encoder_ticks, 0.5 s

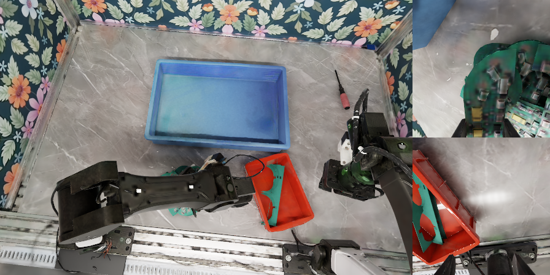R joints 4 67 61 -83 -1 14, 170 -291 153, -1 0 -100, -17 -99 0, 49. L joints -70 107 71 -73 -26 -39, 159 85 68, 32 43 -84, -49 -69 -54, 32. Camera -10 16 824, 38 2 -92, 10 -99 2
2096,2812,2745,1102,2038,2206,49,1249,3268,2860,1216,1753,1602,32

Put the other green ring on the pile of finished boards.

2096,2812,2745,1102,2038,2206,50,1252,3268,2856,1218,1752,1599,22
